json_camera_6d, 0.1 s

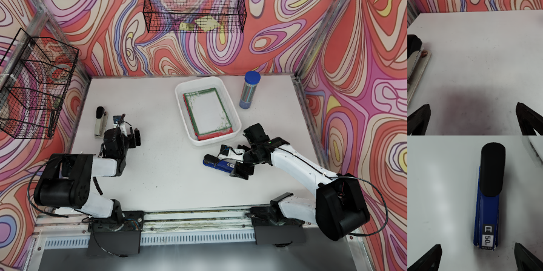R 123 122 880, -48 37 80, 22 -83 52, 80. L -342 -19 956, -15 -53 83, 99 -6 14, 91. Camera 900, 1 -49 -87
{"right": {"position": [0.123, 0.122, 0.880], "rotation": [-0.850, -0.425, -0.312, 0.224, -0.827, 0.515], "gripper": 0.080}, "left": {"position": [-0.342, -0.019, 0.956], "rotation": [0.027, -0.844, -0.535, 0.989, -0.056, 0.139], "gripper": 0.091}}

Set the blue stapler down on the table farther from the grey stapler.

{"right": {"position": [0.104, 0.120, 0.910], "rotation": [-0.832, -0.459, -0.311, 0.282, -0.834, 0.475], "gripper": 0.080}, "left": {"position": [-0.342, -0.019, 0.956], "rotation": [0.027, -0.844, -0.535, 0.989, -0.056, 0.139], "gripper": 0.091}}
